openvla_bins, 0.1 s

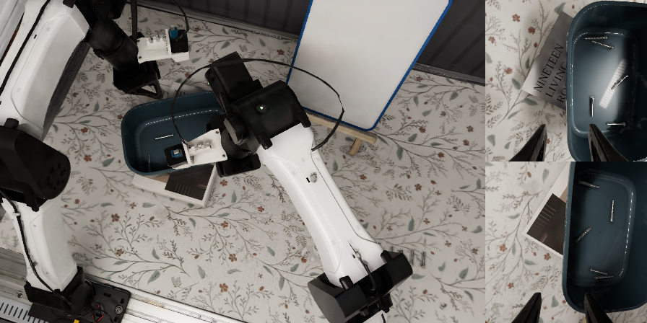R -41 -12 630, -35 23 91, -27 -95 13, 42. L -178 -157 674, 34 34 88, 20 88 -42, 41. Camera 750, 0 -32 -95

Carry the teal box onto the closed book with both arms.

128 128 128 128 128 128 120 128 128 128 128 128 128 120
